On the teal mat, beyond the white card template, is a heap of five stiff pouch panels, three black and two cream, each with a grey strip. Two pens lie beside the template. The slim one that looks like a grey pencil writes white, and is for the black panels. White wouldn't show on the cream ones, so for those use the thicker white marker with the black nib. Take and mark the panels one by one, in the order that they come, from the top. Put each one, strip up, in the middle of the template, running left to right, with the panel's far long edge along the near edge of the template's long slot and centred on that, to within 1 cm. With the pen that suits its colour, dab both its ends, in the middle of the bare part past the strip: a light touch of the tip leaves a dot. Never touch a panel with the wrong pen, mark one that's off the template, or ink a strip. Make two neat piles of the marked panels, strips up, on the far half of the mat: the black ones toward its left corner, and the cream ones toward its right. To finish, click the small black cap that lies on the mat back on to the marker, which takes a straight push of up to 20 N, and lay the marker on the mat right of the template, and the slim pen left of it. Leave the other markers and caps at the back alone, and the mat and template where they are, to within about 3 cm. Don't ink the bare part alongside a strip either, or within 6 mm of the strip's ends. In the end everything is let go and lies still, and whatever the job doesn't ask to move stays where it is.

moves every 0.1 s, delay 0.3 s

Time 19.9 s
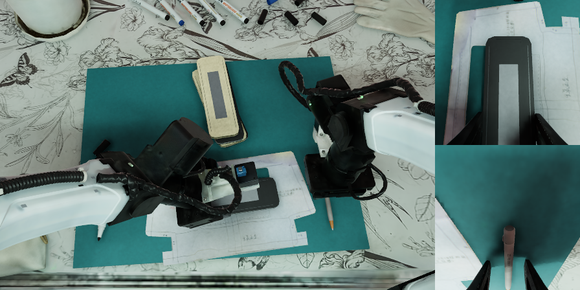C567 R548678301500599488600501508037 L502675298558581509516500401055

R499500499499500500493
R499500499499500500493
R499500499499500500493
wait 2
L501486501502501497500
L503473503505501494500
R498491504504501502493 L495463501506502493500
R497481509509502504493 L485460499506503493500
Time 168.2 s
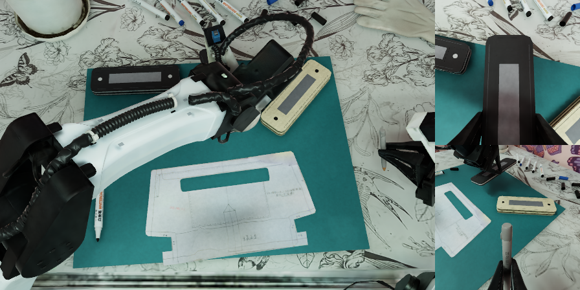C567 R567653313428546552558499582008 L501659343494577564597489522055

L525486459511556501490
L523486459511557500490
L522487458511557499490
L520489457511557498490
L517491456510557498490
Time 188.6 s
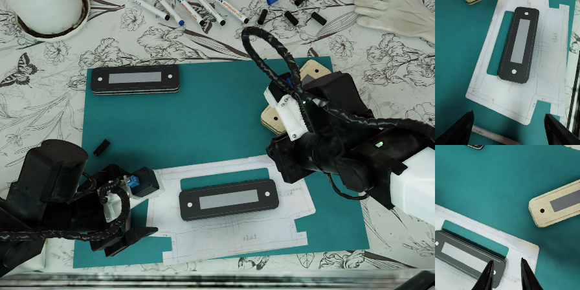C567 R528657316462583541584514552030 L474663292564573524534502406077

R555480514535473513500 L551509514501506502500
R556479514534477513500 L536513510500503503500
R545474519529484509500 L516513505
R536474521524490506500 L507511503
R514477511517492503500 L503506503
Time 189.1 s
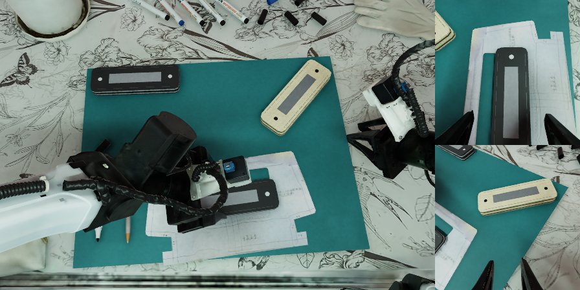C567 R562660324443564552573510567030 L501666298563577513516503401077

R499480504512493503500 L502504504
R492481500509495503500 L502503504
R492482500507496504500 L503503504
R493483501507497503500 L503503504
R494483501506497503500 L503503504
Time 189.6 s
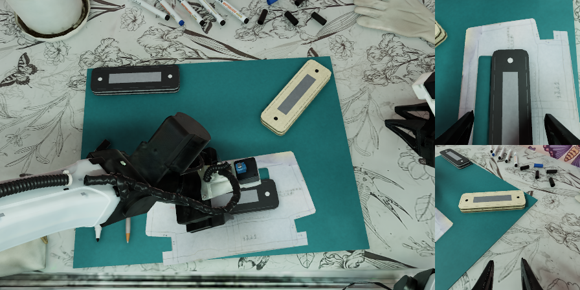C567 R575658330437552557568501574030 L503669299561578511515502401077

R495485501506498503500 L503502503
R497487501505499502500 L502500502
R498490501504499500500
R499495501
R500500500
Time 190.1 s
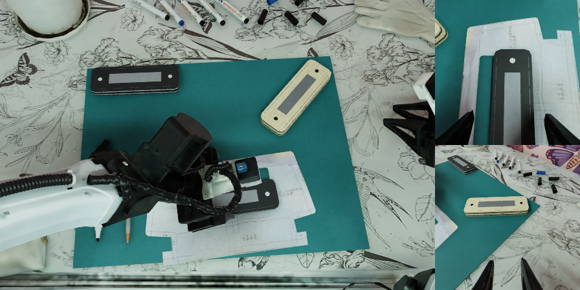C567 R574655330434548557566500575030 L504670299561578512516503401077

L499502499
R501502500 L499502499
L499502498
L499502498
L499502498
L499501499
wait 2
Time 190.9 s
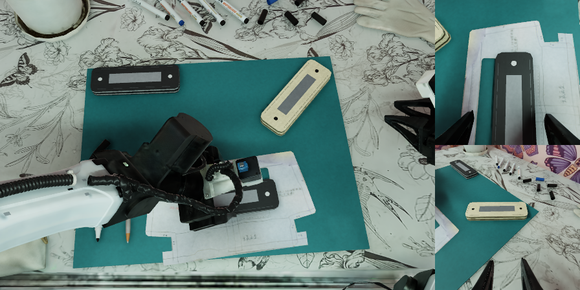C567 R573653330433546558565498576030 L504669300561578513516504401077

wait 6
L498506498498500502500
L496512496497500503500
L495516495496500504500
L495517495496500504500
L496514496497500504500
L497510497497500503500
L498506498
L499502499
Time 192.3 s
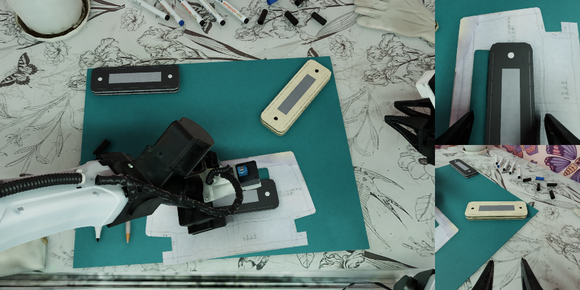C567 R573653330434547558565498576030 L503674299559580511516501401077

hold
hold
hold
L500499500500500500470
L500499500500500500470
L501499501500500500484
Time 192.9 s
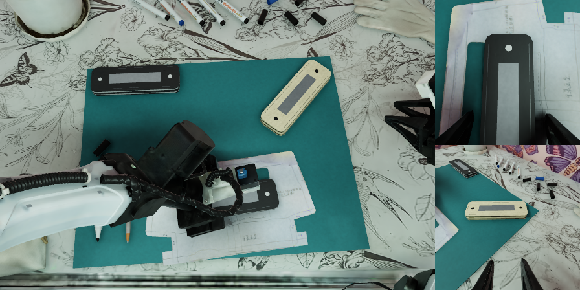C567 R573653330434547558565498576030 L502676298557582509516500401077

L501499500500500500493
L501499501500500500493
L500499501500500500493
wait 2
L502487501502501497490
L504475502505502495490
L498466507505504494490
L493458512506506494490
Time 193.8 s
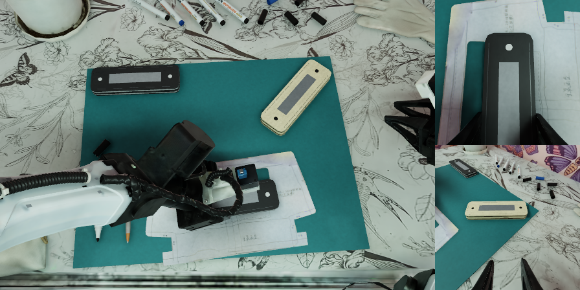C567 R573653330433547558565498576030 L502676298557582509516499401055

L482459526506508494490
L471463540505509496490
L461475550503509498490
L457485552501510499490
L457494550500511500490
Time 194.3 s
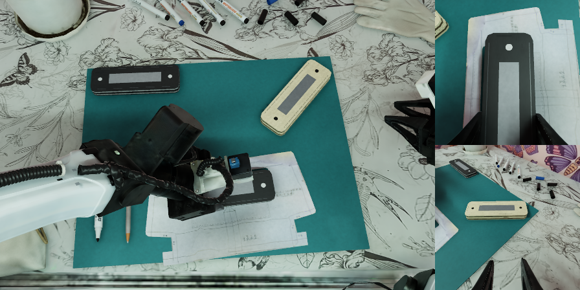C567 R573653330433547558565498576030 L498668302558581510514502401055

L456501548498511501490
L456499546498511500490
L457495546498510499490
L457492547499509498490
L457492547498508498490
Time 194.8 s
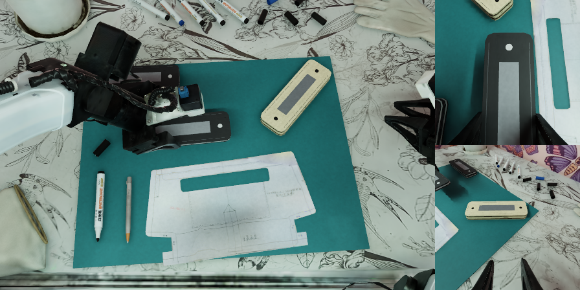C567 R573653330433547558565498576030 L478664329556582510512504401055

L463494544498507497490
L469497541498506497490
L481507524497504497490
L492514511496503497490
L500521496493503497490
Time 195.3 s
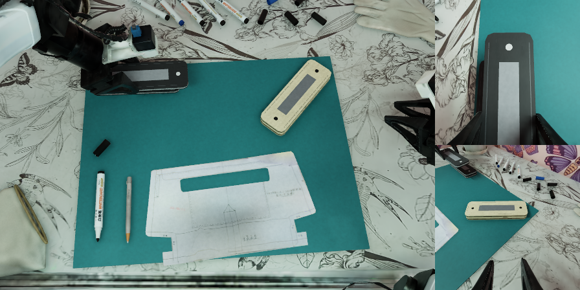C567 R573653330433547558565498576030 L459661355555583511509507401055

L503522494493503496490
L504517495495502496490
L504511496496502496490
L504503497498502496490
L504499498499502496490
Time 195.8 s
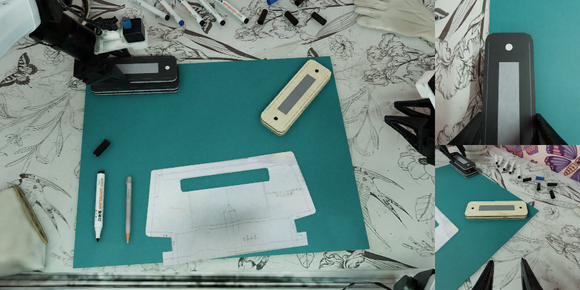C567 R573653330433547558565498576030 L454669360554584506508503400055

L504498498499501496490
L503498498499501496490
L503498498499501496490
L503498498499501496490
L503498498499501496490
L502499498500501497490
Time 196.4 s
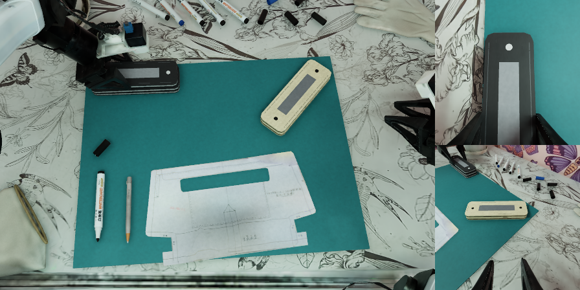C567 R573653330433547558565498576030 L455671360555584505507501400055

hold
hold
hold
L498501500
hold
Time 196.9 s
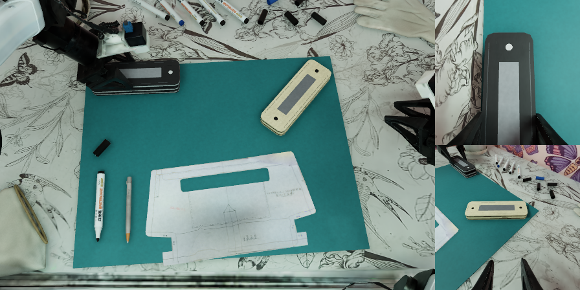C567 R573653330433547558565498576030 L456671360557582504506500400055

hold
hold
hold
hold
hold
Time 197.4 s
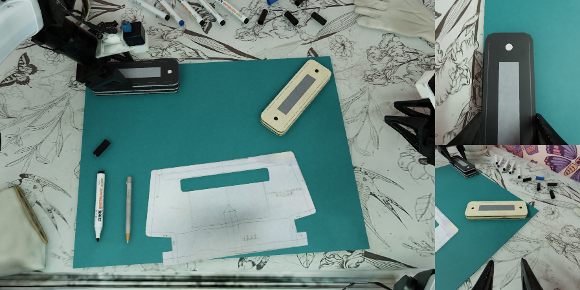C567 R573653330433547558565498576030 L455671360558581504506500400055

hold
L500500500500500500524
L500500500500500500524
L500500500500500500516
hold
hold
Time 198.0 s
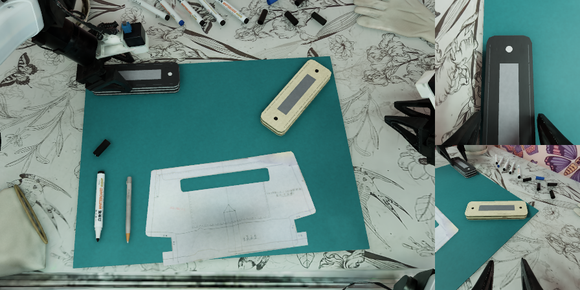C567 R573653330433547558565498576030 L455671360558581504506500400069

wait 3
L499482503504499501500
L498465507508497501500
L494455503507489506500
L489447500506482511500
L484457486499472520500
L480472474492464526500
L480492460485459530481
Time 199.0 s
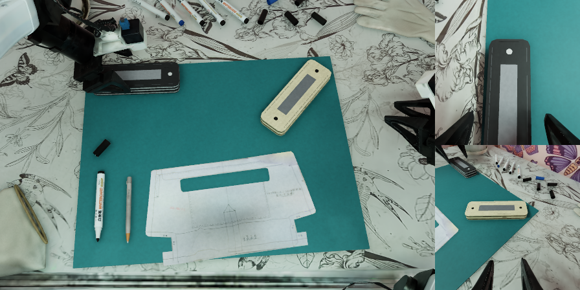C567 R573653330433547558565498576030 L454666359556582507510502401077

L479503453481457532481
L477506452481457533477
L475503453483457533486
L477505456486461531483
L479507458489465530490
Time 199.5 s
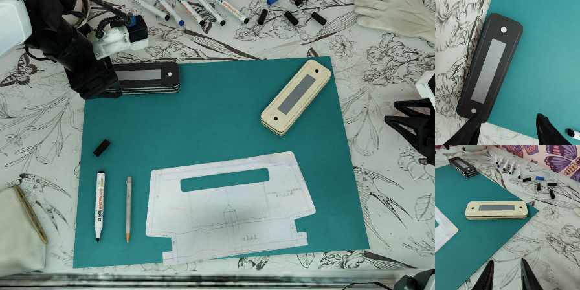C567 R573653330433547558565498576030 L451659346527596510547496412056

L482516464490474525495
L486525470491483520500
L488523481493491514500
L490521488494496511500
L492512495497498509500
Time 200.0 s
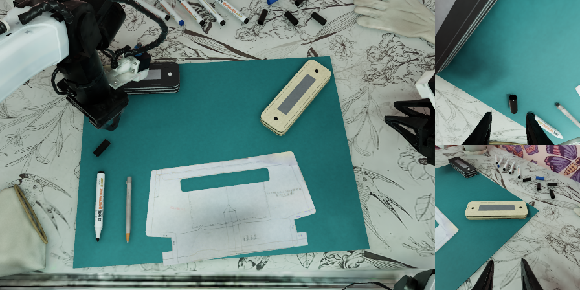C567 R573653330433547558565498576030 L448665329498600493577497437037

L493506497499500507500
L494502498500500507500
L494502498500500507500
L494502498500500506500
L494502498500500506500
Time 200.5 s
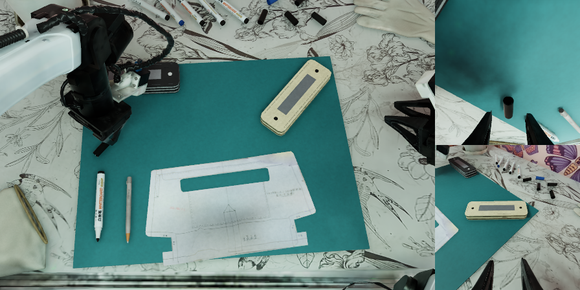C567 R573653330433547558565498576030 L447670326493599486581497441037

L495502497500501505500
L496502497499500504500
L497501497499500503500
L498500499
hold
hold
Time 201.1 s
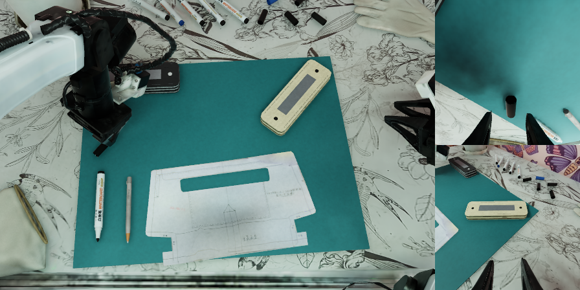C567 R573653330433547558565498576030 L446671325489598487581501441037

hold
hold
hold
hold
L501499501
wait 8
L501505499499499500500
L501510497497498501500
L500515496496498502500
L499518495494499502500
L499514495495499502500
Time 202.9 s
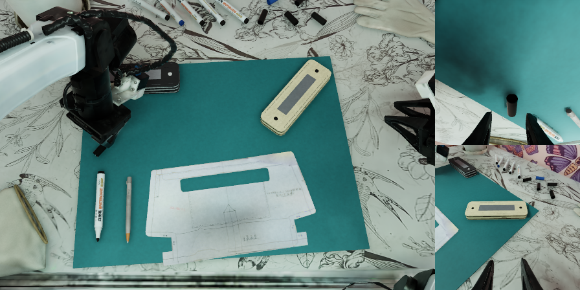C567 R573653330433547558565498576030 L445671325487598486581502441037

L500510497497499501500
L500505498
L501502498
L501502498
L500502498
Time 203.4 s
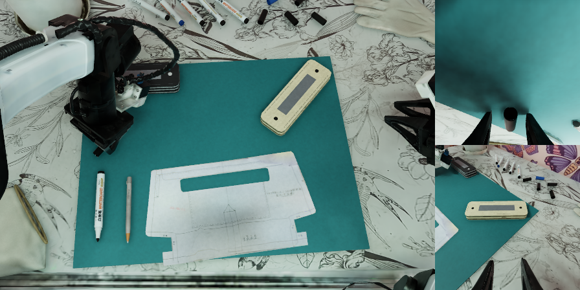C567 R573653330433547558565498576030 L445676324485597480581501442037

L500502498
L501502498
L500502498
L500502498
L500502498
L500502498
L500502498
L500502499
L500501499
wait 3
L500500499500500500470
L500500499500500500470
L500500499500500500486
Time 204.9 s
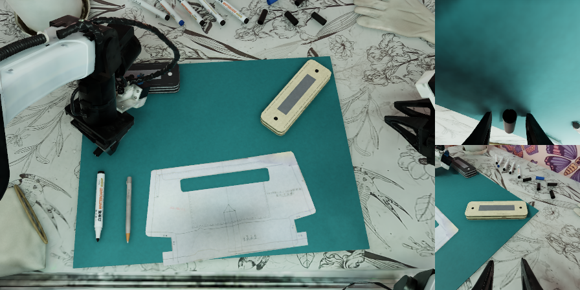C567 R573653330433547558565498576030 L445677323485597480582500442037

L500500500500500500494
L500500501500500500494
L500499501500500500494
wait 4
L503488507505500498490
L505475513510499496490
L511462522521495492490
L517448531532491489490
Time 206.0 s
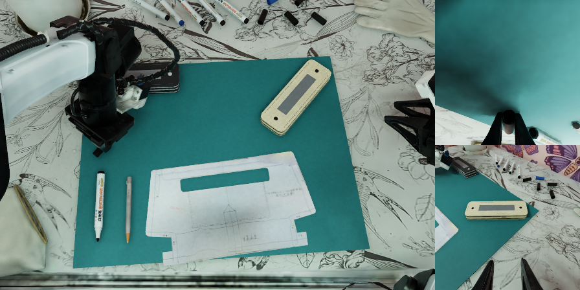C567 R573653330433547558565498576030 L445677323485597479582500442013

L525443531542485485490
L530445529546480484490
L532456523547476483490
L531462523548474483490
L528468522548472482490
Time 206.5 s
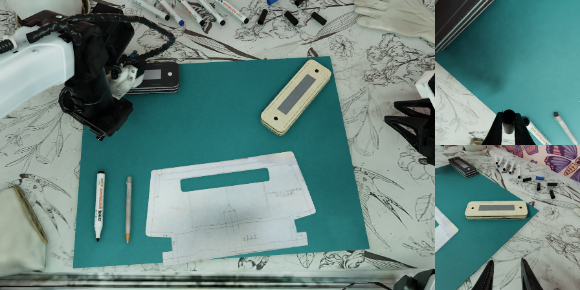C567 R573653330433547558565498576030 L449665327494600504587507451013

L526467523549471482490
L525466523550470481490
L524464521551469480490
L523467518552468479490
L520469515552468479490
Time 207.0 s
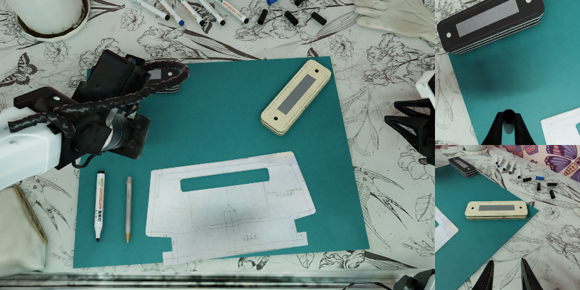C567 R573653330433547558565498576030 L460660324501588548597512477013

L518469511551468478490
L516472507549469478490
L516482502544472482490
L516490498539475485490
L511501497528482491490
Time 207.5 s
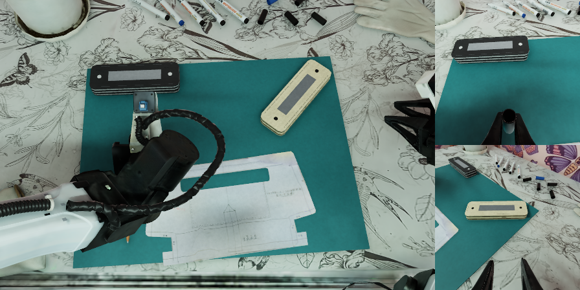C567 R573653330433547558565498576030 L471661322493555583600503507013

L507506498518488496490
L502498502512491497490
L501494504508494497490
L498489505507495497490
L498488504506495496490
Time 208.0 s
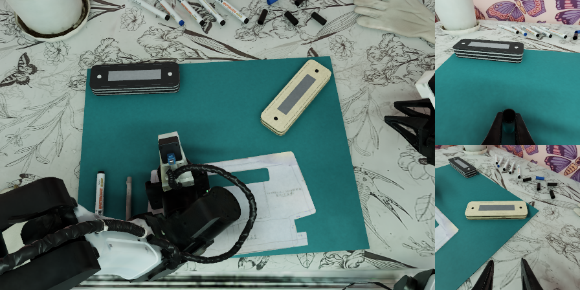C567 R573653330433547558565498576030 L479670319481530594598499520013

L498488504506495497490
L498488504506496497490
L497489504506496498490
L497489503506496498490
L497491503505496498490
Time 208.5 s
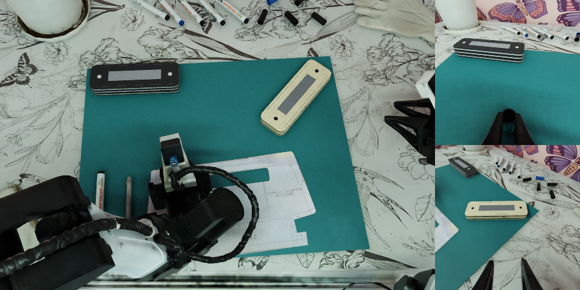C567 R573653330433547558565498576030 L479671319480528594598498522013

L498493502503498499490
L499496501
L500498500
hold
hold
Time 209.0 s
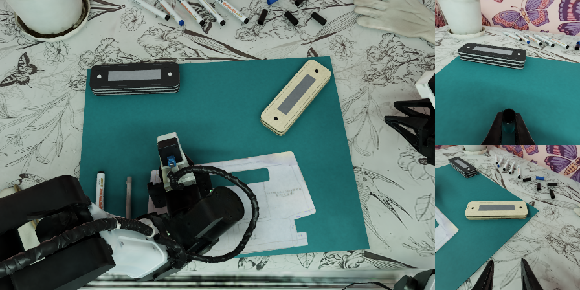C567 R573653330433547558565498576030 L479668320477524594597494525013

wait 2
L499505499499500501490
L498508499498500502490
L497512498498500503490
L497515498497500504490
L497514498497500504490
L497511498498500503490
L499507499
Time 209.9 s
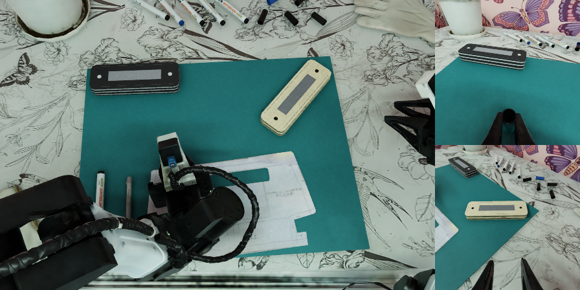C567 R573653330433547558565498576030 L478669320477524594597495525013

L499506499
L499504499
L500504500
L499504500
L499503500
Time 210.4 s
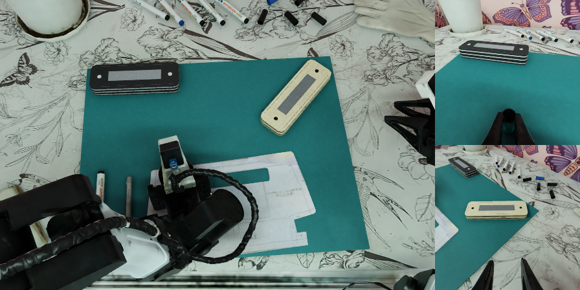C567 R573653330433547558565498576030 L478672319476525594597499525013

L500503499
hold
hold
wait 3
L500500500500500500534
L500500500500500500534
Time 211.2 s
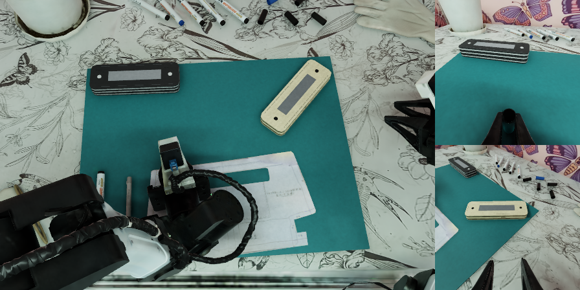C567 R573653330433547558565498576030 L478672319476525594597499525013

L500500501500500500524
L500500501
L501500500
hold
hold
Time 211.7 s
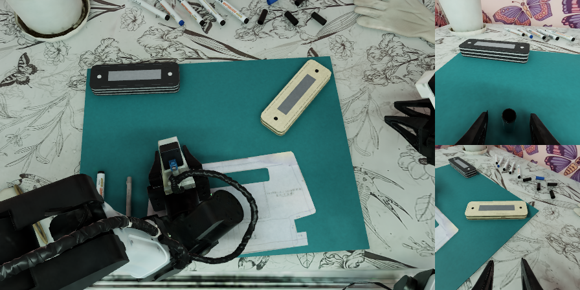C567 R573653330433547558565498576030 L477673319476525594597499525046

hold
L502488502501500497500
L504477502502500494500
L504468500499502492500
L504461499497503490500
L495468490485505489500
L486482481473508492500
L474498470460511496500
L464511463451512499500
L462519459448514501500
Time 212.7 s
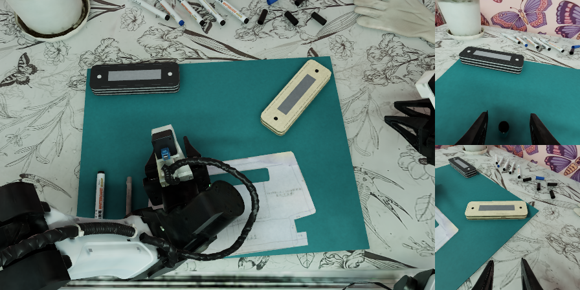C567 R573653330433547558565498576030 L478661318481531593597491523046

L465521455447515500500
L469516454447516498494
L473510454448517496494
L474508457450516495494
L476507458452516494500
